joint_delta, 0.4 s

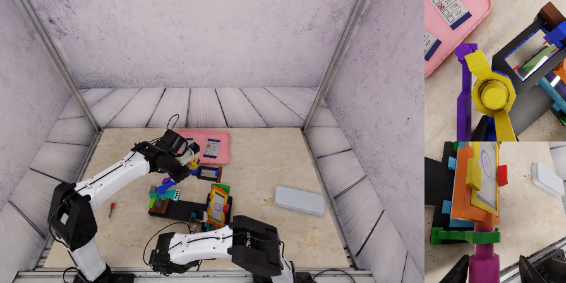R joints 85 112 78 -90 34 95, 121 -72 102, 53 -51 -68, -15 -85 51, 52. L joints -34 103 89 -50 7 13, 349 37 162, 29 -35 -89, -76 -65 1, 12. Camera -133 -67 892, 66 0 -75, 0 -100 0

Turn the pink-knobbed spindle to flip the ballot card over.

R498500500517499497501 L500500500500500500498
